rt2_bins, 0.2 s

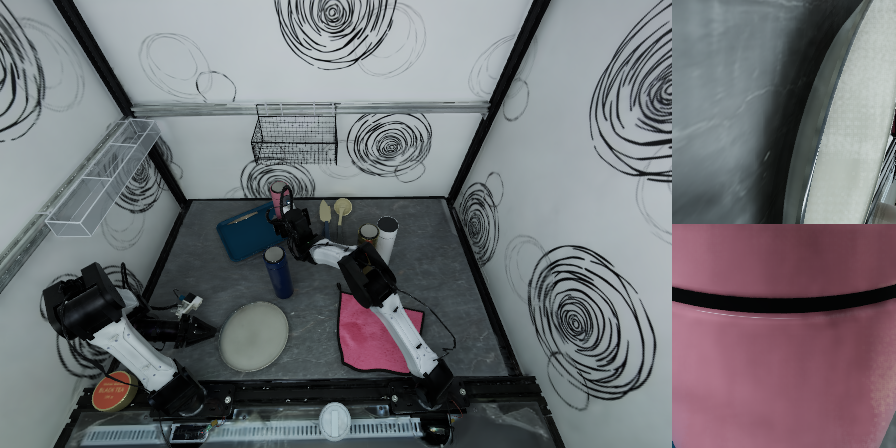R 566 103 115, 89 38 -27, 40 -92 3, 84. L 174 306 29, 11 -87 -48, 6 -47 88, 24. Camera -133 -56 881, 65 -2 -76, -2 -100 0

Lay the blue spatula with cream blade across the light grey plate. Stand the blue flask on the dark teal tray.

0 114 121 132 128 130 129 25 134 125 144 130 107 127 189
